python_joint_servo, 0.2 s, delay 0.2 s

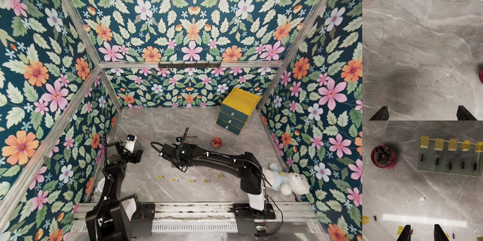R joints 67 115 99 -63 21 59, 227 69 133, 40 4 -92, 9 -100 0, 24. L joints 18 60 30 -16 26 23, 294 329 124, 73 -20 -66, -26 -97 1, 69. Camera -113 62 906, 63 0 -78, 0 -100 -1
right.servo_j([1.173, 2.001, 1.735, -1.095, 0.369, 1.038])
right.gripper.move(0.024)
left.servo_j([0.322, 1.042, 0.524, -0.284, 0.457, 0.404])
left.gripper.move(0.069)

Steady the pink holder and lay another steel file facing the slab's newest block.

right.servo_j([1.234, 1.945, 1.730, -1.224, 0.374, 1.189])
left.gripper.move(0.070)
